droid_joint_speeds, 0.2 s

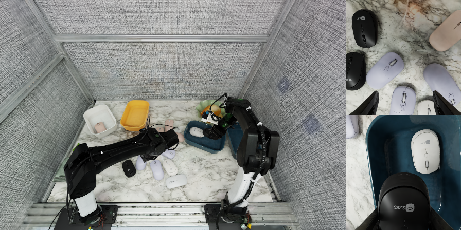R joints -7 112 95 -75 -22 -65, 365 -281 115, 0 38 -92, 84 -50 -20, 59. L joints -54 110 87 -68 -26 -88, 264 60 104, 35 27 -90, 55 -83 -4, 74. Camera -59 -53 797, 64 0 -77, 0 -100 0

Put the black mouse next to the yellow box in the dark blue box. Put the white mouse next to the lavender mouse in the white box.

[-0.13, 0.03, -0.09, 0.07, 0.01, -0.13, 0.63, -0.73, 0.73, 0.57, -0.16, -0.03, -0.80, 0.20]
